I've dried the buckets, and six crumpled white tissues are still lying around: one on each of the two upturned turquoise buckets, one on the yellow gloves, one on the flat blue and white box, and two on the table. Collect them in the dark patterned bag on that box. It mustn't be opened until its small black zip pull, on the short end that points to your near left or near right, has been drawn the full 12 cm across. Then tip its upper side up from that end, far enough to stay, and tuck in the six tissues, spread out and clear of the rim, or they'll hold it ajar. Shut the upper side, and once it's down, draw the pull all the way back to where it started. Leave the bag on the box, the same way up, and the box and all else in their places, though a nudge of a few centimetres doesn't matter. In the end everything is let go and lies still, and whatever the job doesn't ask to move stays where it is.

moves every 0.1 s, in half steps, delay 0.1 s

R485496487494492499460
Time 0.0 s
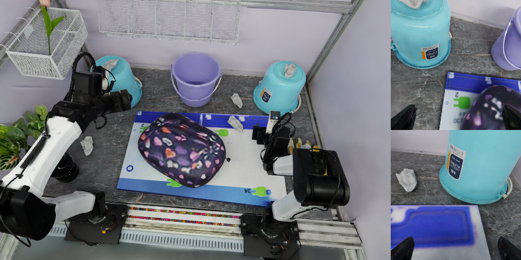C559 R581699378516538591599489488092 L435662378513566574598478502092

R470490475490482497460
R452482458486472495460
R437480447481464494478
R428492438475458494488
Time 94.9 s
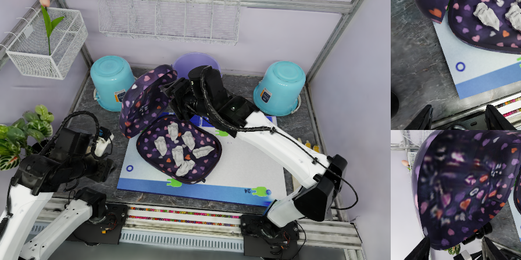C559 R480634360429542556533591474057 L433676323521587546591500459057

R498496500
hold
R502504500
R502506500
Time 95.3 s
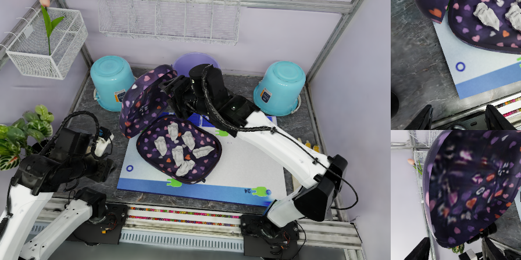C559 R479632360427539557530592475057 L433676323521587546591500459057

R502506500
R502506500
R502506500
R502506500
R502504500
R502506500
R485500513498500496512
R468496525495500494512
R449492541495500494507
R442494545495500492500
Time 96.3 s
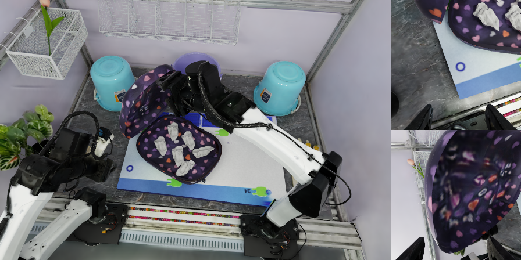C559 R476631363428540556531592475069 L433676323521587546591500459057

R447504541493500493500
R455514534493500491500
R476530518493500493500
R488540505495500492500
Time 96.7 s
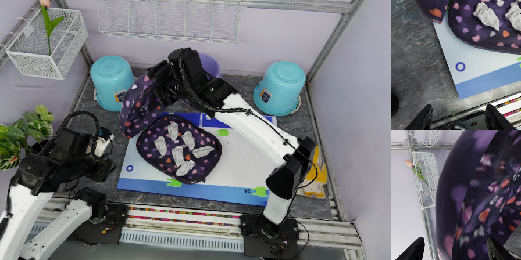C559 R467631371428542556533591473069 L433676323521587546591500459057

R507540489
R518536480
R537522465502500502500
R552514451
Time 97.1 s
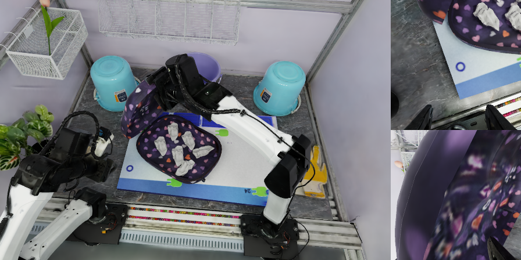C559 R468639371430546554536589471069 L433676323521587546591500459057

R561500444509500509500
R563498442511500513500
R563502444513498515500
R560498447516498519500
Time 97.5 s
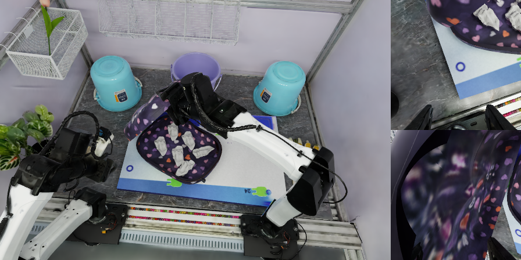C559 R478646361430546555536589471069 L433676323521587546591500459057

R556500451516498519500
R554504453516498521500
R552506453516498519500
R550512453514496517500
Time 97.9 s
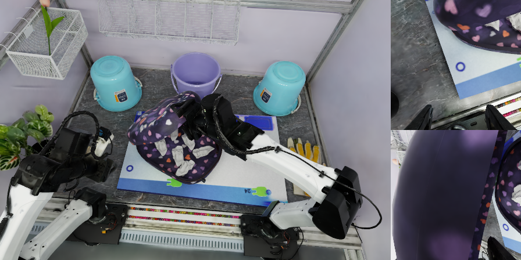C559 R488652353428540556531592475069 L433676323521587546591500459057

R548516456511496513500
R548520458511496511500
R544530458509496509500
R544536458507496507500
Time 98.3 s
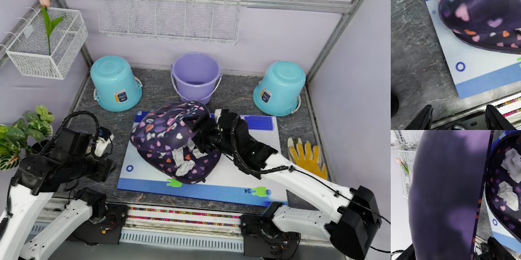C559 R498659346426536557527593477069 L433676323521587546591500459057

R541542460507496505500
R541544462507496505500
R539548462504496504500
R537550465504496502500
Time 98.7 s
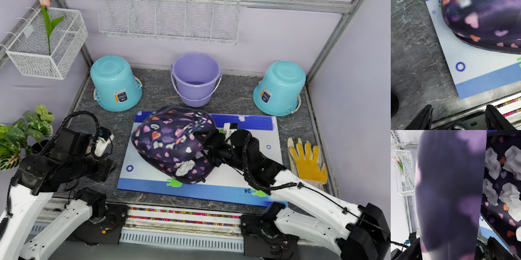C559 R506669339425535557527594478069 L433676323521587546591500459057

R533552465504496502500
R531556467504496504500
R524552474504496504500
R518542480504496504500
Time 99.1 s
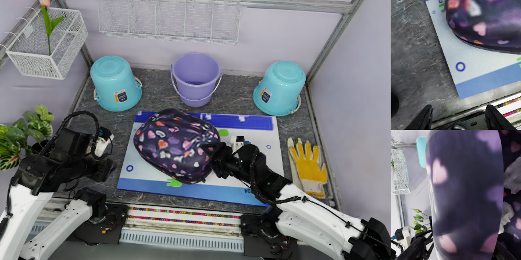C559 R512681334426536556528593477069 L433676323521587546591500459057

R515520483506496503500
R515504483506496503500
R518492478504496502500
R524494474
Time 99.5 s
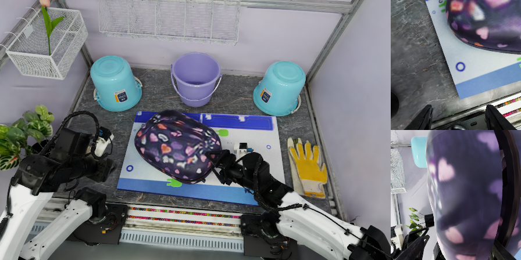C559 R516685331425535556527594478069 L433676323521587546591500459057

R527502469495496486500
R527506467490494477500
R517508470497484466500
R508506475508476459500
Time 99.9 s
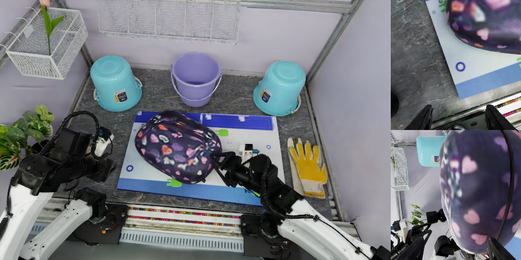C559 R519682328425536556530593480069 L433676323521587546591500459057

R500506476516470456500
R492506475520466456500
R490502475522464456500
R486498473524462458500
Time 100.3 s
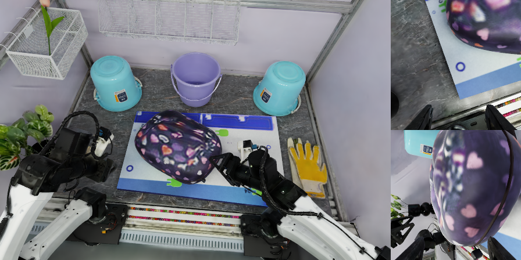C559 R519683326427547550549586491069 L433676323521587546591500459057

R486496477527462460500
R488498479527464460500
R490498479529464459500
R492498481529464459500
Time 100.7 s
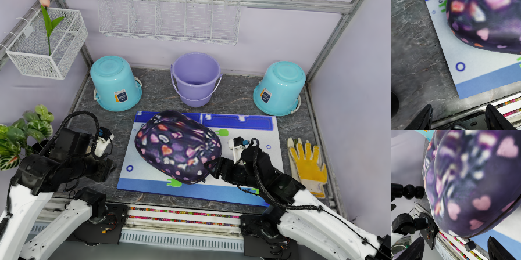C559 R516683322428555541565575512069 L433676323521587546591500459057

R496496482529464459500
R499498484529466459500
R501498484529466459500
R502500482529464459500
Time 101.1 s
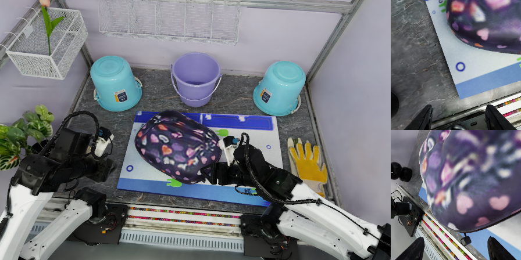C559 R514683320431563536573560534069 L433676323521587546591500459057

R507500485529464459500
R507502487529464459500
R507504487529464459500
R507506489528464457500
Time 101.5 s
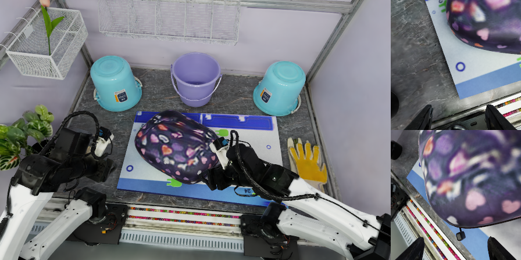C559 R514683318437571533574540554069 L433676323521587546591500459057

R507506491528464457500
R508508495526466458500
R508508497529466459500
R506508499529466459500
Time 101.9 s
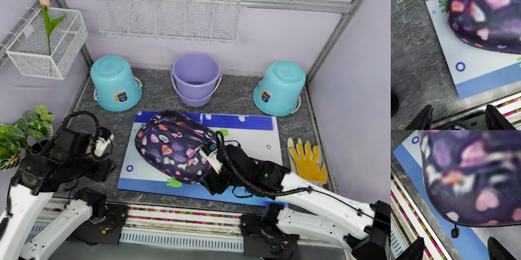C559 R513686316447579531568518571069 L433676323521587545591500459057

R508504499521476470500
R508498501512486481500
R510492501507494491500
R506490499504498496500
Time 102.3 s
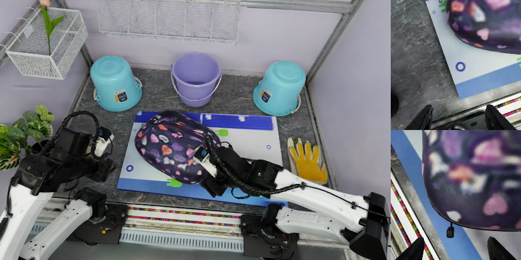C559 R513688316453582532560502580069 L433676323521587545591500459057

R506490499
R506490499
R504492498
R502494498
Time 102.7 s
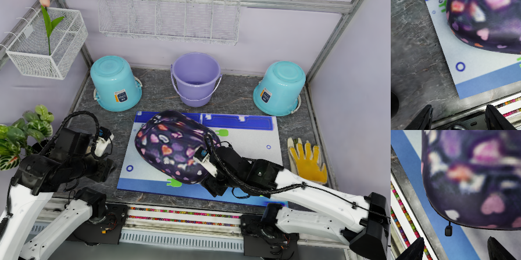C559 R514687317454583533559501580069 L433676323521587546591500459057

R502496498
hold
hold
hold
